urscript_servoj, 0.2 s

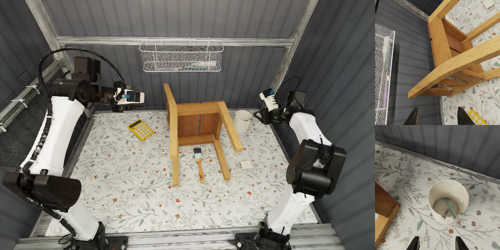R joints -19 106 91 -31 -35 -30, 498 -375 226, 73 36 -58, 43 -90 -1, 35. L joints -6 98 120 -65 45 91, 391 147 396, 43 -76 -49, -68 8 -73, 38. Camera -121 -5 805, 68 -3 -73, -2 -100 2
servoj([-0.3329, 1.8474, 1.5928, -0.5341, -0.6168, -0.5227]) # right
rq_move(159) # right
servoj([-0.1009, 1.7190, 2.0874, -1.1310, 0.7902, 1.5926]) # left
rq_move(152) # left

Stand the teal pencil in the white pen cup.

servoj([-0.3462, 1.7588, 1.5570, -0.5482, -0.5851, -0.4894]) # right
rq_move(155) # right
rq_move(151) # left
